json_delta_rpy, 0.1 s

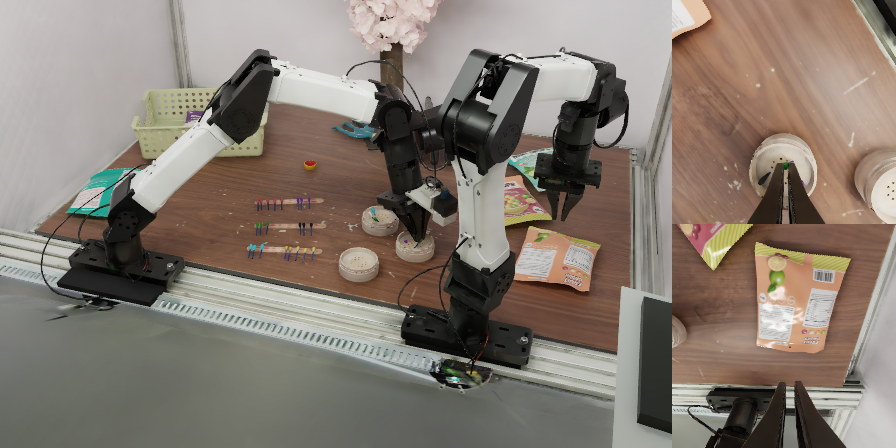R 204 -415 139, 4 1 -100, 1 -100 -1, 11. L 199 -181 49, -14 -30 -94, -80 60 -7, 5. Camera -916 -390 828, 79 26 -56, 31 -95 0

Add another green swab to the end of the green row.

{"left": {"position": {"x": -0.7, "y": -0.9, "z": 2.9}, "grip": 0.03}}
